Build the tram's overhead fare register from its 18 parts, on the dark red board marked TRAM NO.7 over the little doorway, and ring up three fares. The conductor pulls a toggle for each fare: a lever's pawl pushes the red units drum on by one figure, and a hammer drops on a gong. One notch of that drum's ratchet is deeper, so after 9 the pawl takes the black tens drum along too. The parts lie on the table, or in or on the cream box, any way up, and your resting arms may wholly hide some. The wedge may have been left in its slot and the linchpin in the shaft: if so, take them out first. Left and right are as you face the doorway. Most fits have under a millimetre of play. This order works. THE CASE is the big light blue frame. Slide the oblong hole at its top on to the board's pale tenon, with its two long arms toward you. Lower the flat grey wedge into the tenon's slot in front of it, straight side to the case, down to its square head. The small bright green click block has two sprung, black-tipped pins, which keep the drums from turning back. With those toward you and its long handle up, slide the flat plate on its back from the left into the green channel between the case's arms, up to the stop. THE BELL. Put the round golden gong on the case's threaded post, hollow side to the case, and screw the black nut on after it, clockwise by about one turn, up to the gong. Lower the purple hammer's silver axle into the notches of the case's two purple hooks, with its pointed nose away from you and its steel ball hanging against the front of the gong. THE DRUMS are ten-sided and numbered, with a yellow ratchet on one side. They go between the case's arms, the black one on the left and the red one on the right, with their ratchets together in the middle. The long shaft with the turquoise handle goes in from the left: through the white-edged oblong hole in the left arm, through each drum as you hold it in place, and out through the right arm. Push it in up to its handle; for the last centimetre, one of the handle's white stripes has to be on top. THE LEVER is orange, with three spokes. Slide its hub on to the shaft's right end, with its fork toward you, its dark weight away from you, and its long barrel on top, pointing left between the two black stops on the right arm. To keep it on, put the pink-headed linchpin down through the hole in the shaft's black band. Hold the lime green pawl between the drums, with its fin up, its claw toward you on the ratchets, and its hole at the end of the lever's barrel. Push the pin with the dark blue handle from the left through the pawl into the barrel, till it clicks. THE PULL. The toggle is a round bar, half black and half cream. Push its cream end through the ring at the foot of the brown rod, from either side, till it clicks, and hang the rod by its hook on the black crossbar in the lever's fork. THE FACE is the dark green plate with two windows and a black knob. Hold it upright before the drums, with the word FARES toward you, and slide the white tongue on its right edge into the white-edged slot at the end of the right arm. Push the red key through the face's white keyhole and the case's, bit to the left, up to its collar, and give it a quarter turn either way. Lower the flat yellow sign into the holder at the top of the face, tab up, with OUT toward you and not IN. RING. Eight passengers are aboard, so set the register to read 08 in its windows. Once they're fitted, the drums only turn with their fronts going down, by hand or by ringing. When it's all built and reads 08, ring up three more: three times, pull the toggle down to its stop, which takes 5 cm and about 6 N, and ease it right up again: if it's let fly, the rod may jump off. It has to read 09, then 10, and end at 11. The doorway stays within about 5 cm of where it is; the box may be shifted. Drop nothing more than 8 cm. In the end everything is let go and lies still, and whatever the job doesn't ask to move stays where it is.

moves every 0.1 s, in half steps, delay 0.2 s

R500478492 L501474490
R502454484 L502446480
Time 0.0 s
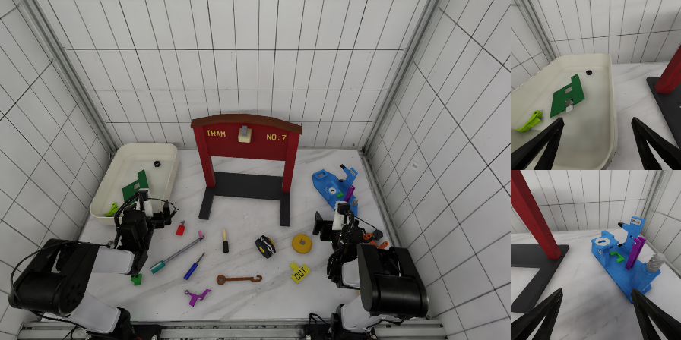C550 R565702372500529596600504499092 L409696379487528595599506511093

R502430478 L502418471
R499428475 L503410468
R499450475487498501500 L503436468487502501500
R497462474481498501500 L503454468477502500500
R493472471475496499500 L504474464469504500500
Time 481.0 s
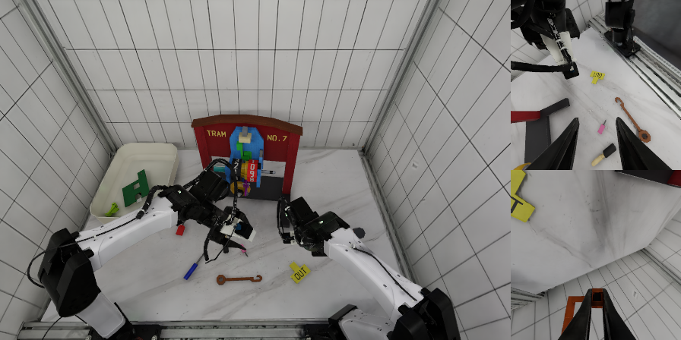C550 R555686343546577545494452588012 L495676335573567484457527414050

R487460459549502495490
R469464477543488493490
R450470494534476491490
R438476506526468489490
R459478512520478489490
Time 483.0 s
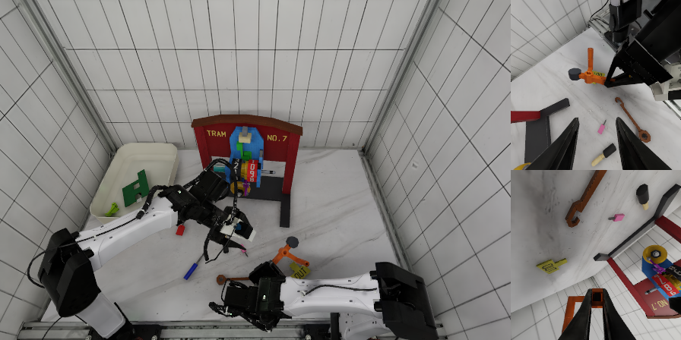C550 R510693325509562578434445551012 L495676335573567484457527414050

R412480509512474495490 L511508499
R422480518511480497490 L518516497
R431478524509484498490 L523520498
R440478523509486498490 L521522500
R450476521508490500490 L513520504
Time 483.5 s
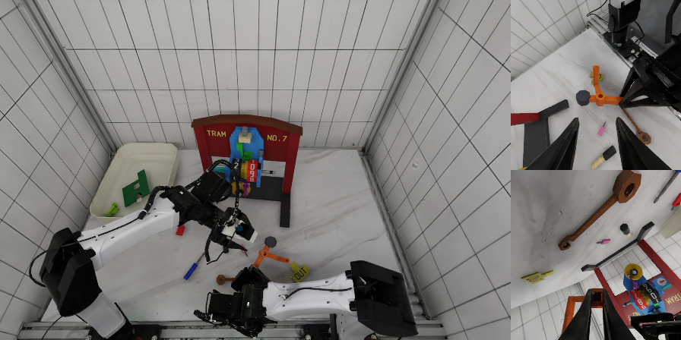C550 R497696323500562579422451539012 L496677334573567483456526414050

R455476519508492502490 L511520505
R460478518507494504490 L509522505
R462476518507496504490 L510526503
R464476519507496504490 L508528502
R464476519507496504490 L508528502501496504500
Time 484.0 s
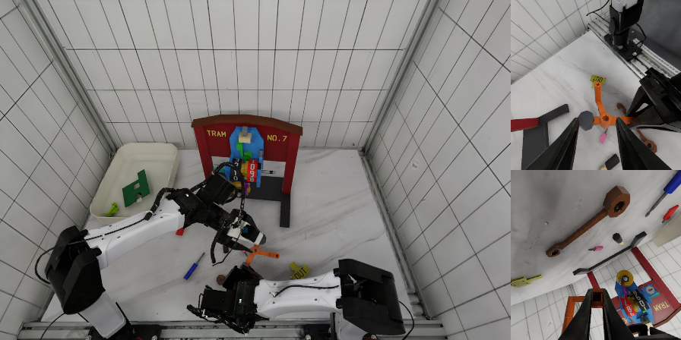C550 R492698325498562579417455533012 L500678334573566483456527415050

R464476519507496504490 L507528504501496504500
R469476516507498506490 L503524505503496505500
R473474513506498508490 L500522506503496505500
R478472511506500508490 L496518507503494505500
R480470511508500508490 L496518507503494505500
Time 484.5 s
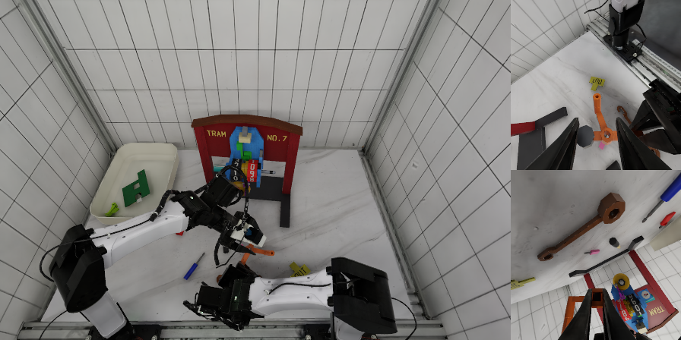C550 R489699327497562578415457531012 L502680333573565481455527415050

R482470512508502508490 L496518507503494505500
R482470512508502508490 L496518507503496505500
R484472512508502508490 L496514507503496505500
R491480510507502504490 L498508506
R498486508506502502490 L499506504
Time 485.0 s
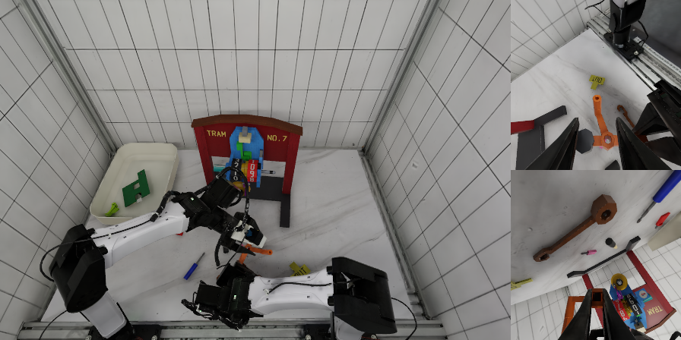C550 R487698327496562578416455531012 L502681333573566483456526414050

R501490504 L498504499
R501494504
R503498503
R502498501
hold
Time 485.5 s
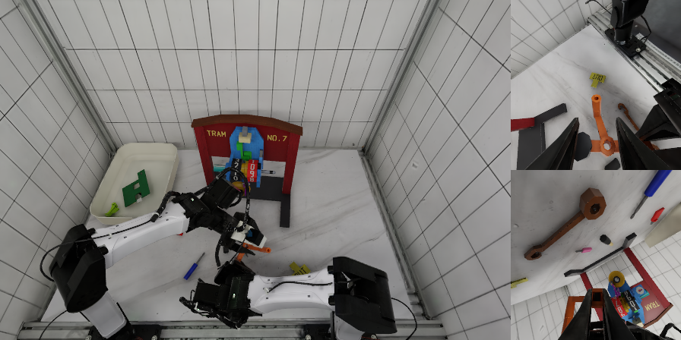C550 R486695328495560580417453530012 L501682334572567484456527414050

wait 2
L504502499
L508504500498502499500
L513508499
L514508502
L518506501
L520506502
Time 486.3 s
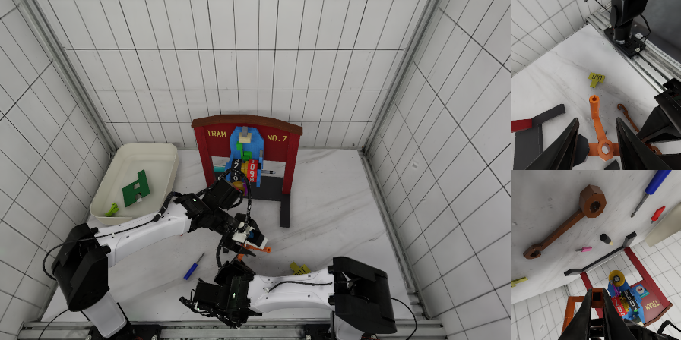C550 R486695328495560580417453530012 L502683333572568484456526414050

L525508501501500496500
L525512501
L518510503
L513510504
L513510504
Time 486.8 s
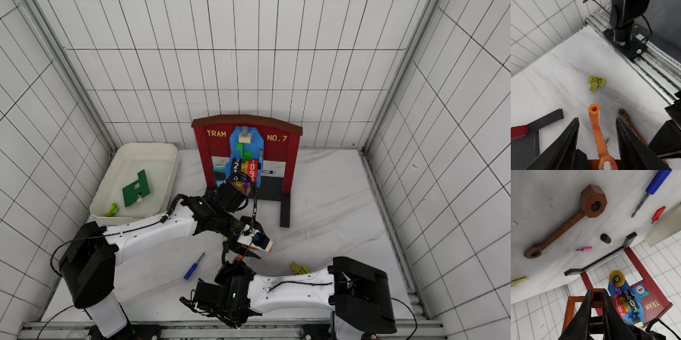C550 R486695328495560580417453530012 L506686332572567482455526414050

L514512502
L515516500
L514516502
L510512503
L507508504
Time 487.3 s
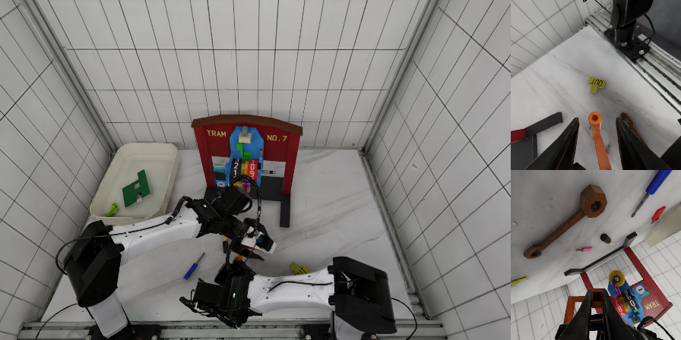C550 R486695328495560580417453530012 L508688332572567482455526414050

L503504505
L503502505
L501504504
L501504504
L501504502
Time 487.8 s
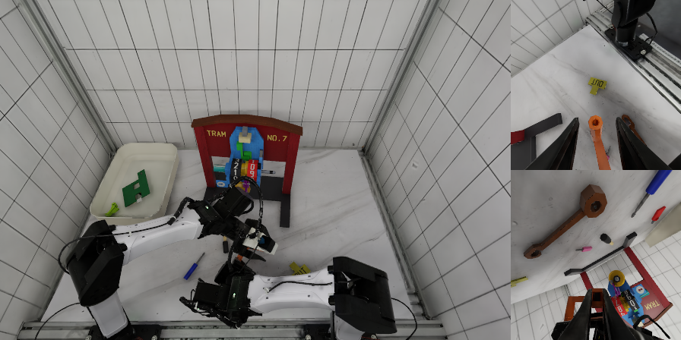C550 R486695328495560580417453530012 L509688332572567483455526414050

hold
hold
hold
L500500500498500499460
L500500500498500499460
L498500499498502499468
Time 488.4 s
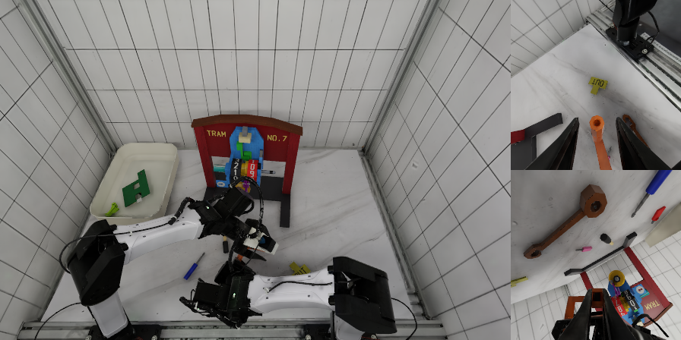C550 R486695328495560580417453530012 L509689332572567483456526414050

L498500499500502500484
L500500500500502500485
L501500498500502500485
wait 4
R500500500500500500524
R500500500502500501524
R500500500502500501519
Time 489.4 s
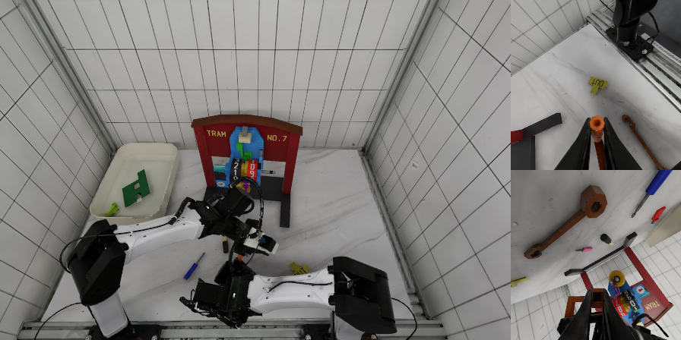C550 R486695328495560580417453530014 L509689332572567483456525414016

R501504498 L501486502
R501506498 L505478504504500493490
R501506498 L505480504504500493490
R501506498 L506480502504500493490
R501506498 L505480504504500495490
R502506499 L503482503504500495490
R502506499 L504482501
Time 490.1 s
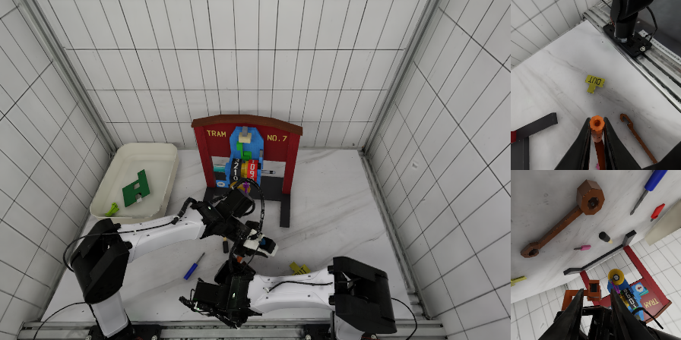C550 R486694329495559581417452530034 L509691332571568481455523414016

R502506499 L504482501
R502506499 L502486501
R502506499 L501492502
R502506499
R501504498
